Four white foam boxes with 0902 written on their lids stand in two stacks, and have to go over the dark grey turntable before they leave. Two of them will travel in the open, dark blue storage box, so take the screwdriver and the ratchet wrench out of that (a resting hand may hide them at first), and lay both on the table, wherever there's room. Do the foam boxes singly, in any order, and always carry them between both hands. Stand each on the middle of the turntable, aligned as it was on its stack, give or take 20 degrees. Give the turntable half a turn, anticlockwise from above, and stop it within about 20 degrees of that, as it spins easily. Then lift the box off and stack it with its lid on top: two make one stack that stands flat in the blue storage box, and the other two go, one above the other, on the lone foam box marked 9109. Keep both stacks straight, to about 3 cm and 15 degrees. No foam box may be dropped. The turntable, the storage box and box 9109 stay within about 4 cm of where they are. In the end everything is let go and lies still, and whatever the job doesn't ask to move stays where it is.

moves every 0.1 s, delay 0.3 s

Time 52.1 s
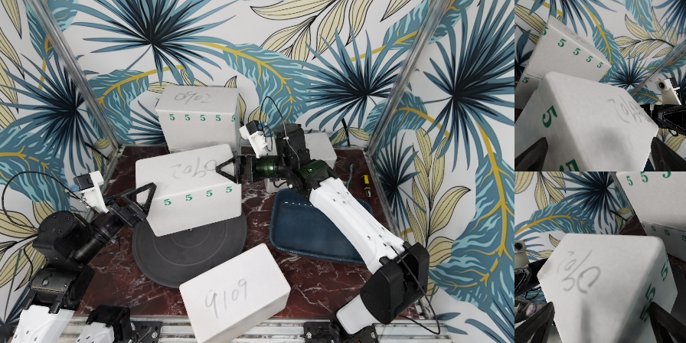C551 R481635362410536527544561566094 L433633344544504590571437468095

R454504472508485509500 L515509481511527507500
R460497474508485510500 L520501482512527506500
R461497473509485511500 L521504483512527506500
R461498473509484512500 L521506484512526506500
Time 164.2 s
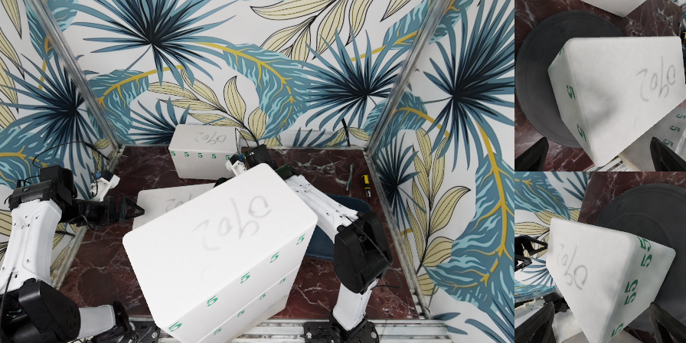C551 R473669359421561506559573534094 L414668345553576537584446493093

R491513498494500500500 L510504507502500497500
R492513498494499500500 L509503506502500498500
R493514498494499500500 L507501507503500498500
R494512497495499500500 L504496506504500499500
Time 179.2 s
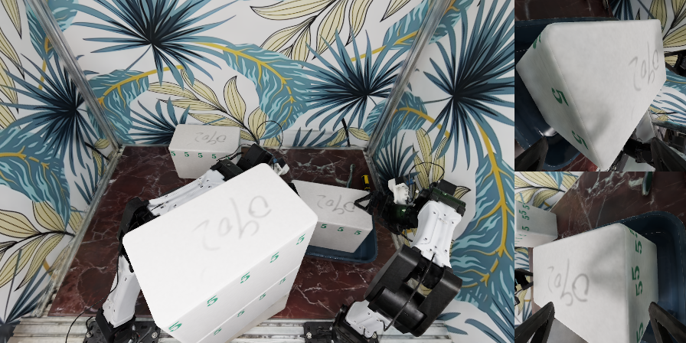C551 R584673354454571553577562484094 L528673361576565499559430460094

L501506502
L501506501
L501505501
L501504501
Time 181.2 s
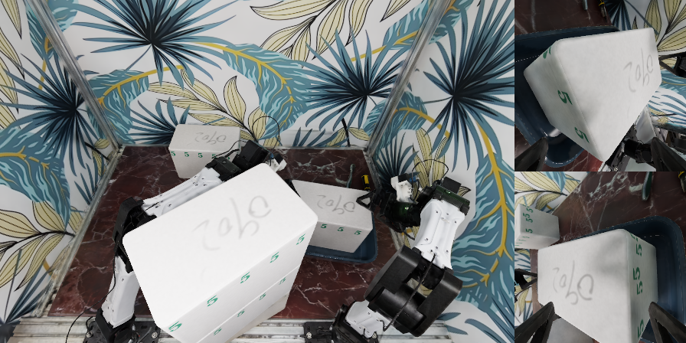C551 R585668355456571555577561484094 L525671364577564502559431459094

R489487525499498496500 L468466518510500492500
R487491531499497497500 L467469518510500492500
R494500523 L477473511508500493500
R492503525498499498500 L476474510509500493500
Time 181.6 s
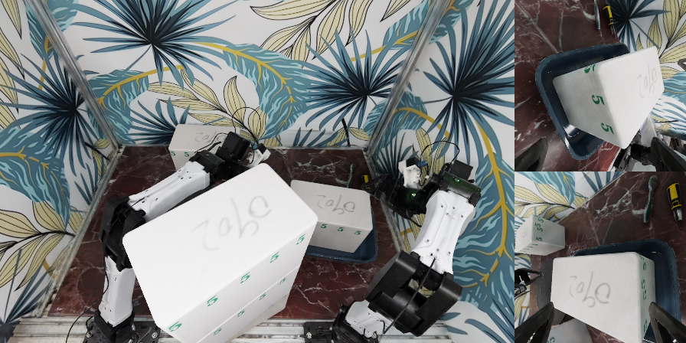C551 R585656360459569560581557488094 L514668372578562510560431459094

R486506527498498499500 L474472511509500493500
R479505533499496499500 L469471514510499493500
R476506536499496499500 L463469519511498493500
R476508536499497500500 L462469519512498492500
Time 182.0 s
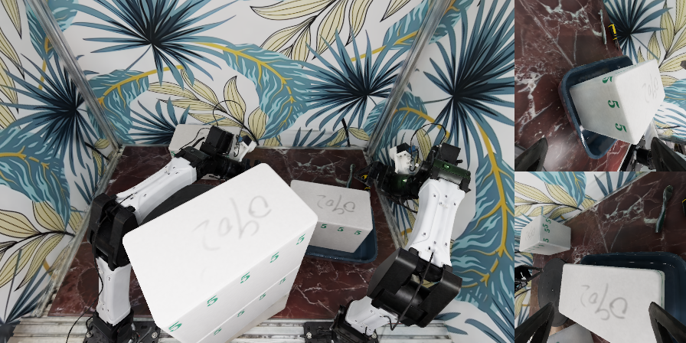C551 R580652367457569559582556494094 L505666379579559516559431458094

R476510536499497500500 L464470517512498492500
R475512536499497500500 L465471515512499493500
R474512536499497500500 L465471515512499493500
R473512536500497500500 L465470515512499493500
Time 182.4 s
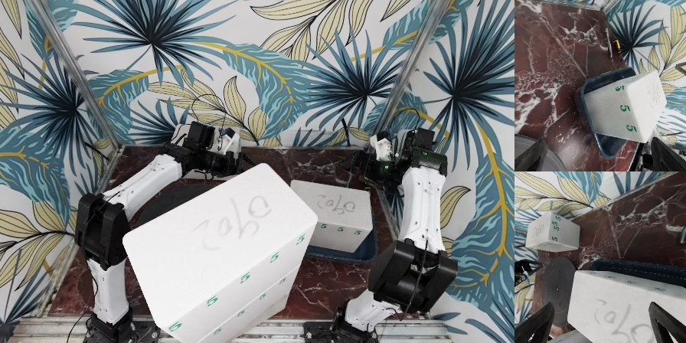C551 R569651376452568556582557501094 L493664387580554524559431458094

R472513536500497500500 L464472514512498493500
R471514536500498499500 L465473514512498493500
R470515536500498499500 L465474513512498494500
R481513528 L478474507511500495500
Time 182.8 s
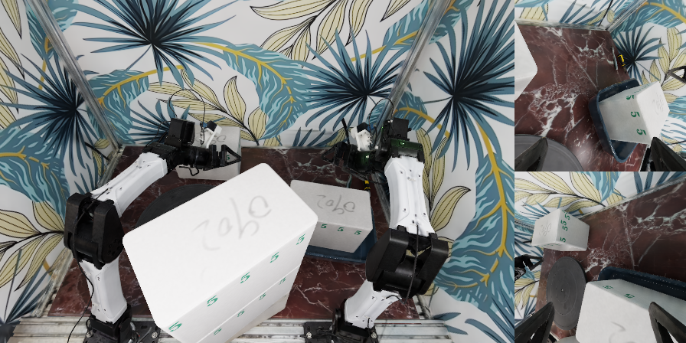C551 R558652385446566552580559508094 L480662395581549533559432457094

R482514527501500499500 L478476507511500495500
R479515529501500500500 L475478508510500495500
R471516534501498500500 L468480512510499494500
R465518536501497500500 L461479515511497494500
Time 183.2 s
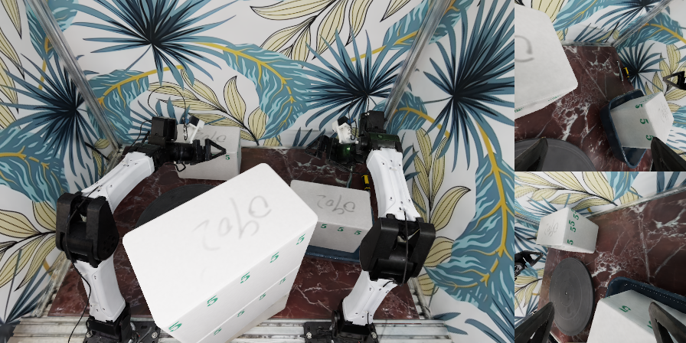C551 R548654393442565549579560512094 L469661401580544540559432457094

R465519535502498500500 L461482515511497494500
R467519533502498500500 L464483513510498495500
R466518533503499500500 L466483513511498495500
R466518535503499500500 L465485515511498495500
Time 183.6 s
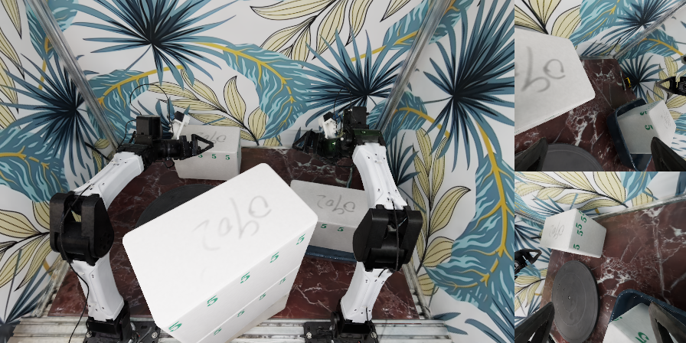C551 R537656400439563547577562517094 L457659407579538548559432456094

R465520534503499500500 L465488516510498495500
R464521534503499501500 L464493516509498495500
R464522532503500501500 L464496517508498495500
R464522532503500501500 L464495517509498495500
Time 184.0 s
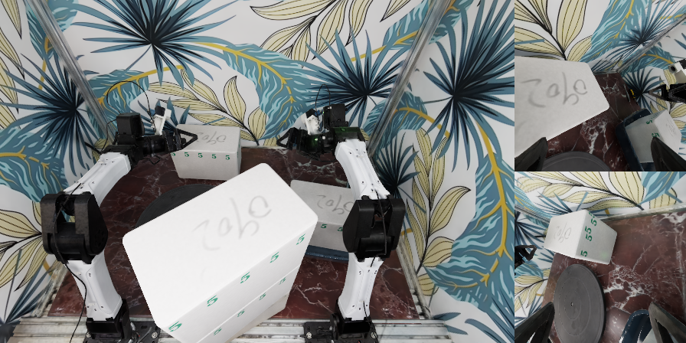C551 R525659407435561545574563523094 L444655412577530556559435452094

R463522531504500501500 L465499517509498495500
R463522532505500501500 L466501517509498495500
R462524530504500501500 L468504517509498495500
R463526529504500501500 L475514518507498495500
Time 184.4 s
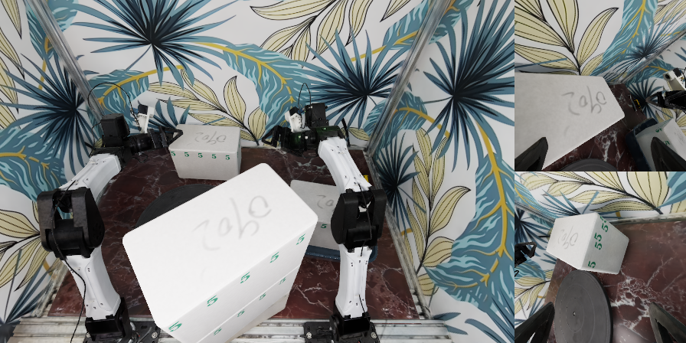C551 R513663414431558544571564527094 L431656419575523562560436452094

R464528528504501501500 L482522518505498496500
R465530526503501501500 L488529518504498496500
R473526523503502500500 L493522513503498496500
R472526522503502501500 L499524511503499496500
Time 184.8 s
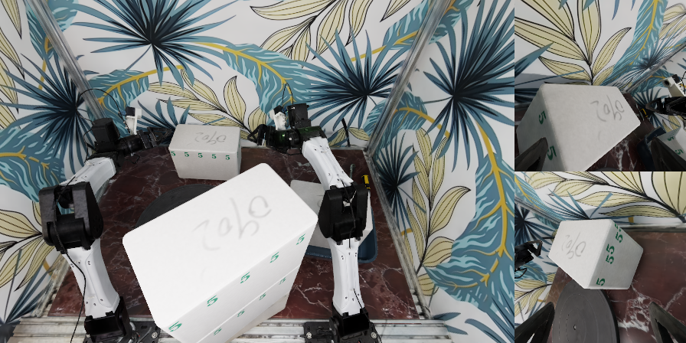C551 R501667420428554543568565533094 L420661425572516568560437451094

R470528521504502501500 L505526510503499495500
R467529522505502501500 L509530511502499495500
R475527518503502500500 L509525508501500496500
R480530514 L513521505
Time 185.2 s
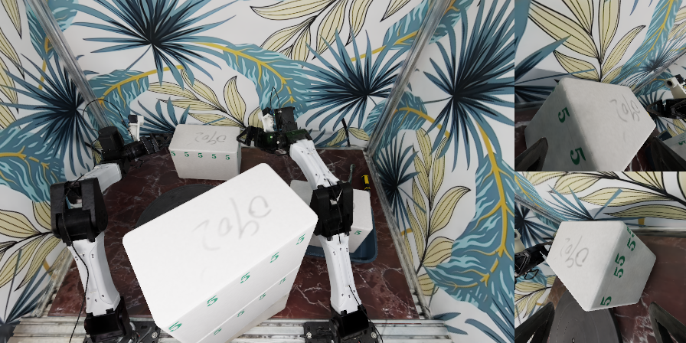C551 R491671425426551543566566535094 L419671429571513569558435451094

R486529512501503499500 L516514502502501499500
R489528512501503499500 L515511500
R492522509502502499500 L511503500502502501500
R494514506503501499500 L507494500503502501500
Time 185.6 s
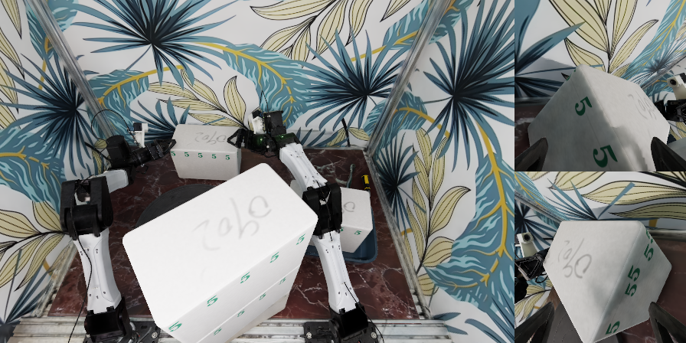C551 R483676427424549542564566538094 L420680431571511570557433452094

R497505505503500499500 L506488499504503502500
R498501503504500499500 L506482499506503502500
R498502502503500499500 L506482499506503502500
R498503502503500499500 L506483499505503502500
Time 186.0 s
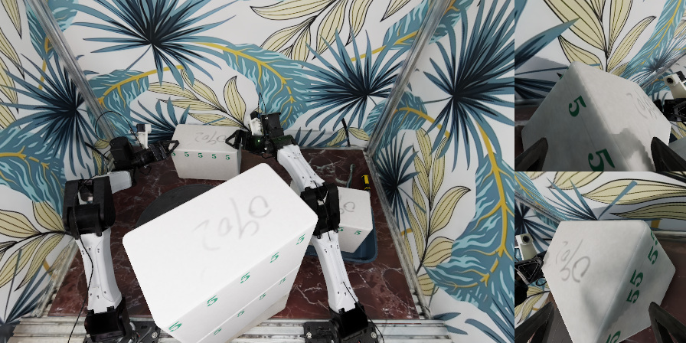C551 R481678428424548543564566539094 L422681431572509569556434451094

R498503502503500499500 L506483499505503502500
R498503502503500499500 L506483499505503502500
R498503502503500499500 L506483499505503501500
R498503502503500499500 L506483499505503501500
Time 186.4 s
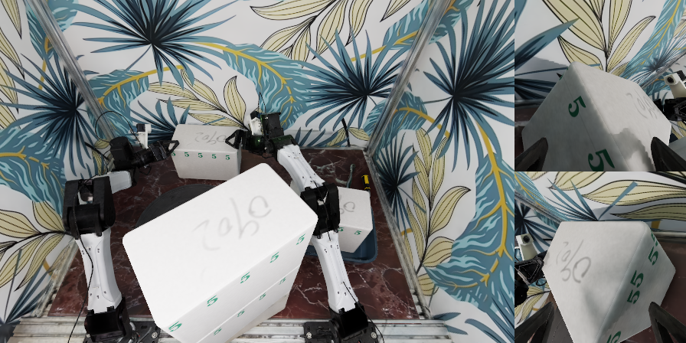C551 R481678428424548543564566539094 L422681431572509569557435450094

R498502502 L506484499504503501500
R498500502 L505487499503502501500
R498498502 L503490499
L501492499
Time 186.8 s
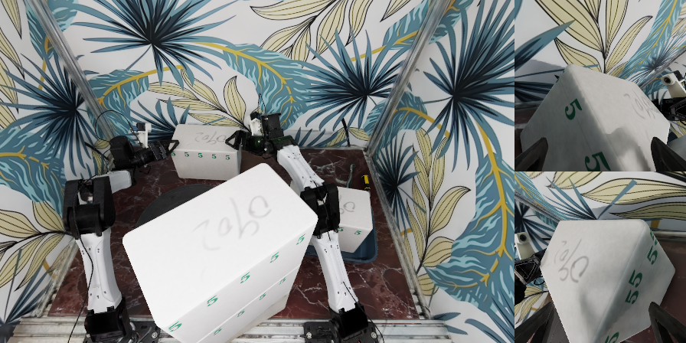C551 R481679428424548543564566539094 L423680431573508568556436448094

L500493499
L499495499
L499498500
hold
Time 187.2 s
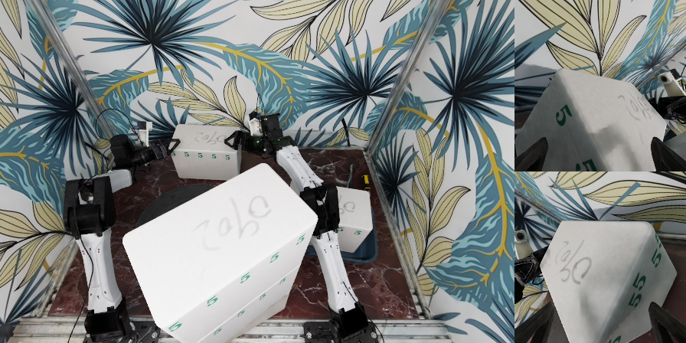C551 R480678428423547544564565541094 L424678431574508567556437446094

L499503500
L499503500
L499502500
L499502500
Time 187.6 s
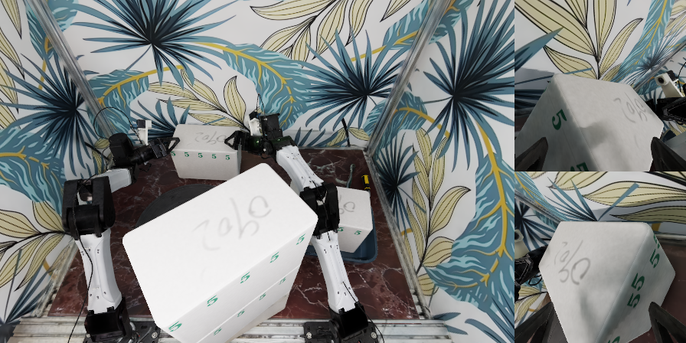C551 R480678428424548544564565541094 L424676431574507567556438445094

L499502500
L499502500
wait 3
R501502500
R501502500
R500502499
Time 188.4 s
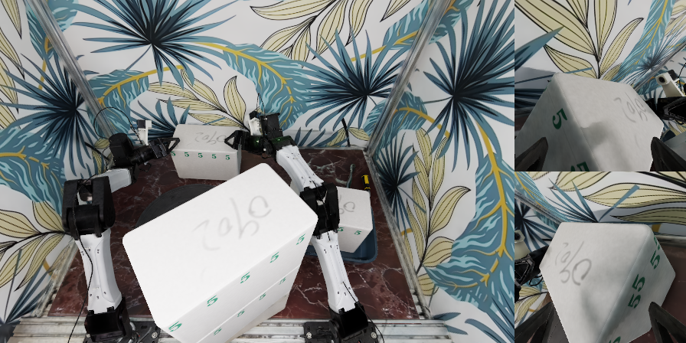C551 R480678429424547544564565541094 L424676431574507567556438445094

R494509494498500498500 L509508497497502499500
R487516490496499496500 L517515494493505498500
R484514488497498497500 L518514493493505498500
R483509488497496499500 L518513493494506498500
R485504491499495501500 L516510492495506498500
R485501490500494503500 L520509490496508498500
R479494487501491505500 L527504487497511498500
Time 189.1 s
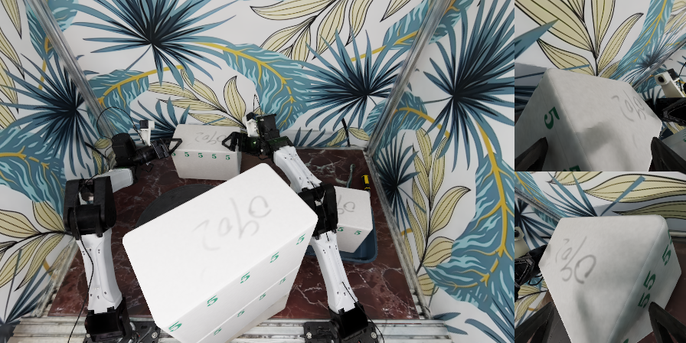C551 R478679427424549543565564541094 L426677431575508566555437445094

R474487484503489507500 L534498484499514498500
R473476482506487508500 L538486482504516499500
R471465480509486510500 L542475480508517499500
R475458477510484509500 L546472479509518499500
R479452474512482509500 L549469478510518500500
R486452472511480507500 L555468477510519500500
R491453469510480506500 L559468476510519500500
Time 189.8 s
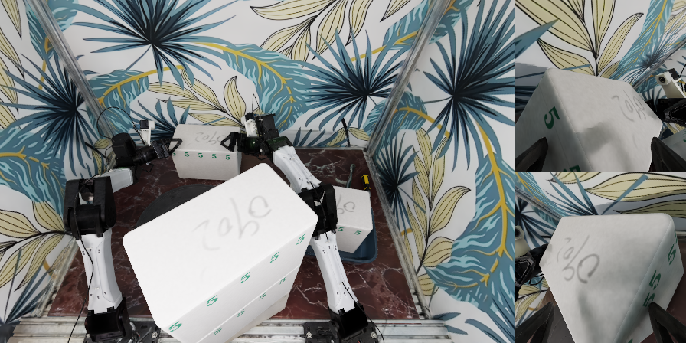C551 R477678426424549543565564541094 L426677431575508566555437445094

R496453468510480505500 L563466475510519499500
R499453466509480504500 L565466474509519499500
R501448464509481504500 L567463472508518499500
R491448466510482506500 L557463475508516499500
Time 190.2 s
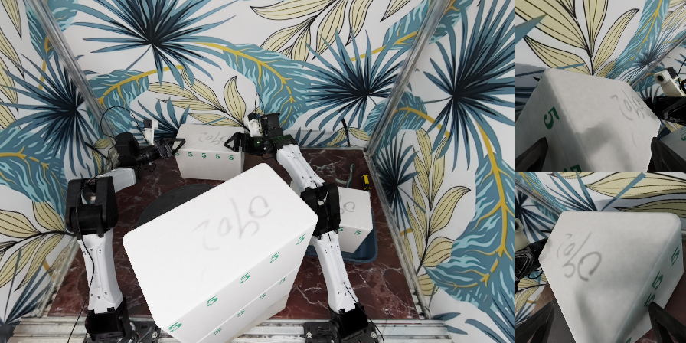C551 R482678425424551540565562544094 L431676430577508564553437444094

R492443466511483506500 L558460473507516498500
R491436464511484507500 L557453470508515498500
R485440467510484508500 L550457472507514498500
R489437466509486508500 L553452469507515497500
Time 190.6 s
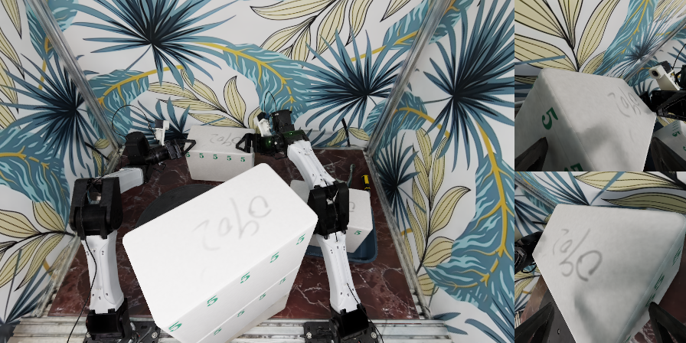C551 R492677422427558537569559543094 L441675427580508559550436441094

R487435463509486508500 L553448464507516497500
R481441466509486509500 L548455467507515497500
R481440463508487508500 L549451462507516497500
R477440458507487508500 L548449457507517497500
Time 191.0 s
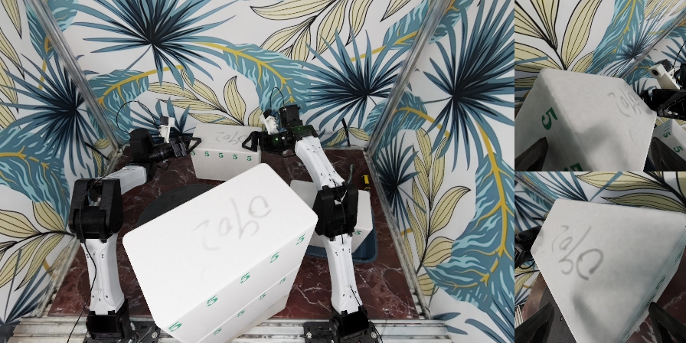C551 R498671418429561536570557543094 L447669424582508557548436440094

R473448462507487508500 L544457460507516498500
R471447457506487508500 L545454454507518498500
R468446454506487509500 L538454450507518497500
R466446448505487508500 L533453444506517498500
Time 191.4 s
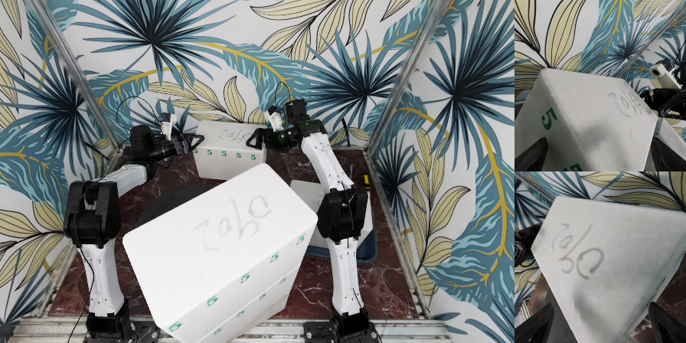C551 R502663412431563535572556541094 L451662420583508555546436439094

R464451456506487509500 L531458451507517498500
R460450455506487510500 L526458449508517498500
R457452454506486511500 L522462445508517498500
R451455449505485512500 L515467437506516499500
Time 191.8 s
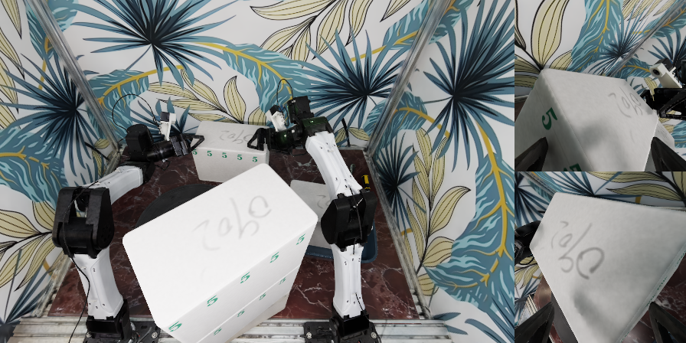C551 R503657403432566534573555540094 L453656413584508554546435439094

R454458458506485512500 L518469447507516499500
R452456458507485514500 L516467446508516499500
R451456460507485515500 L514469444508516499500
R448455456507484515500 L509474437506515499500
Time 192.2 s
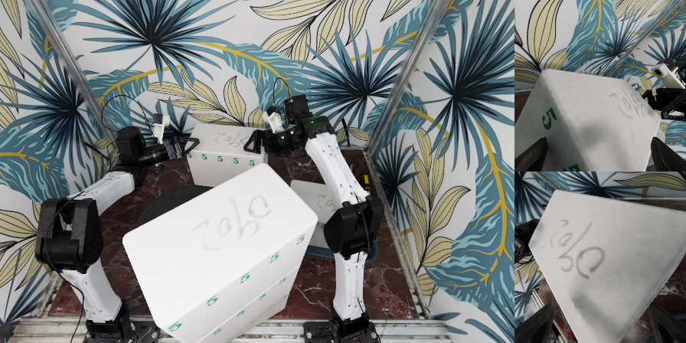C551 R500652394433568531574555539094 L450651404583509556547434441094

R452456465509485515500 L514474448507515499500
R452455465509484516500 L513474448508515499500
R452456464509484517500 L513478446507515499500
R448456460508483518500 L508482439505514500500
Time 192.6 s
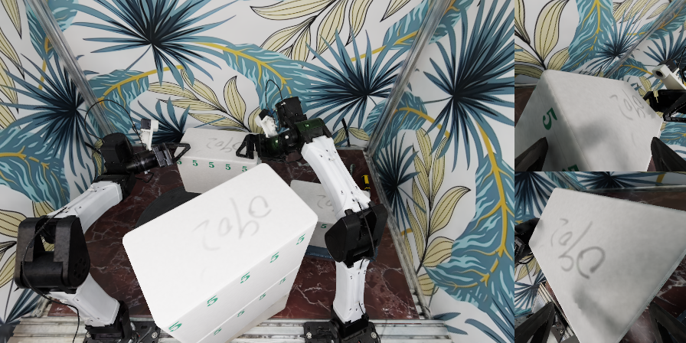C551 R495649386432568527572556540094 L444648394580510559550434444094

R452458466508483517500 L513480449506515499500
R452455467509483518500 L512478449507516499500
R451456465509483519500 L511481447506515499500
R447454458509482519500 L507485440505514499500
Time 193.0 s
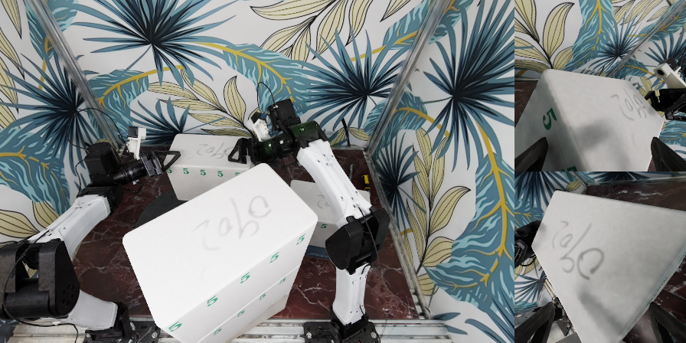C551 R489646379430567524570558541094 L439646385577512563554434447094

R453455463509483519500 L513484449505516499500
R454455464509483520500 L514484450506516499500
R453457464508482520500 L513488448505516499500
R448461459508481521500 L508494441504515499500
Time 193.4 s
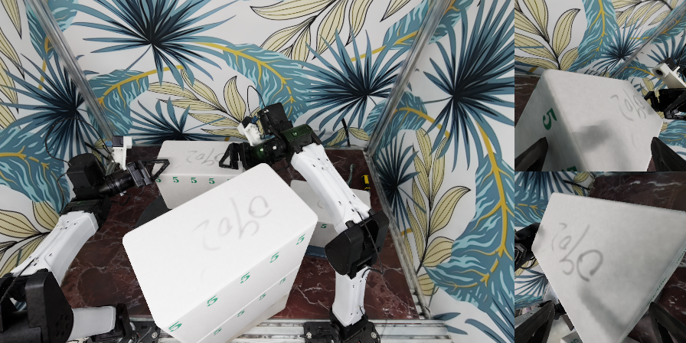C551 R483645372428567520568560543094 L433645375572512568558435450094

R446462455507479521500 L505494439504514499500
R447468455507479522500 L507499442505515499500
R448470457507478523500 L508506445505516499500
R449481461508478523500 L511514453507517500500
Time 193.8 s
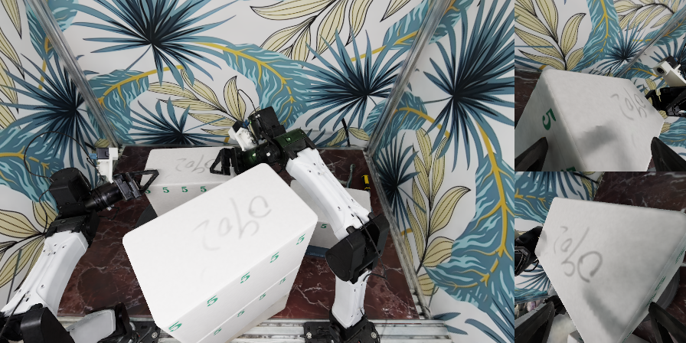C551 R478645366426566516564562545094 L427645364568513572562436454094

R450487465509477523500 L512518459509518501500
R455492471509478523500 L517524469508520501500
R458493475509479522500 L520525475508521500500
R462479478509481523500 L523511480509522500500
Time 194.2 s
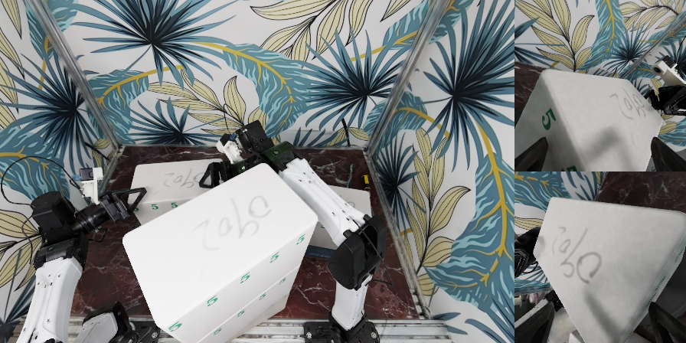C551 R471652359425565509561563548094 L421650353563514577566438458094

R463475479510481523500 L526507481508522499500
R463475479510481523500 L527505482508522499500
R463477478509480523500 L528506482508523498500
R464475477509480523500 L528507482506523497500
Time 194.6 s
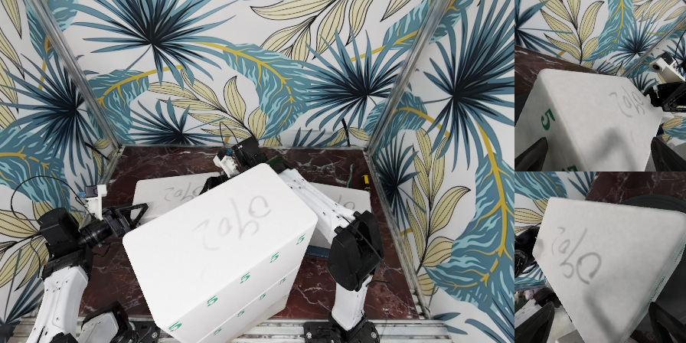C551 R469664358425566506560564548094 L419662350562516577566437459094

R467478478506482520500 L526505483503520495500
R472484479503484516500 L523502484501517494500
R481489482500488511500 L516501489500512495500
R487494486498491508500 L510501494499507496500
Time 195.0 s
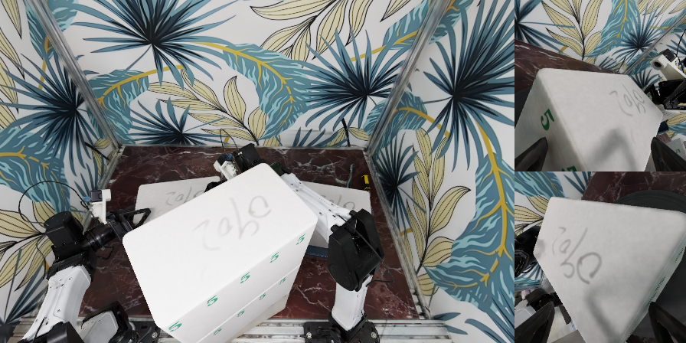C551 R469670358425566506560563549094 L419669350563518576567438459094

R492500487497494505500 L506502497498504496500
R492500488497494505500 L505502497498504496500
R498498490497495504500 L501499498499502497500
R504497491497497502500 L497497499499501497500
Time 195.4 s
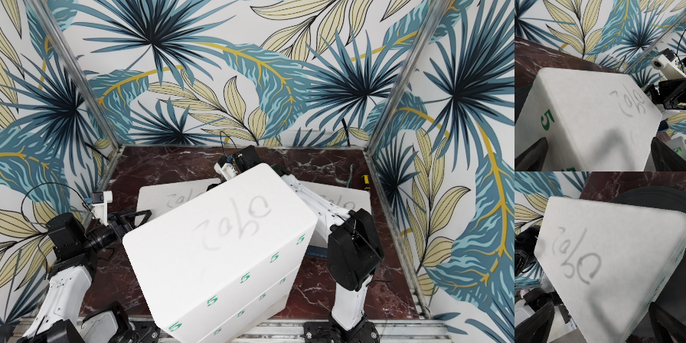C551 R469671357426567505560564548094 L419670350563518575567438459094

R507497491496497501500 L494495499499500498500
R511497492496498500500 L493494500500499498500
R513496492496499500500 L492493501
R511495493 L493494501
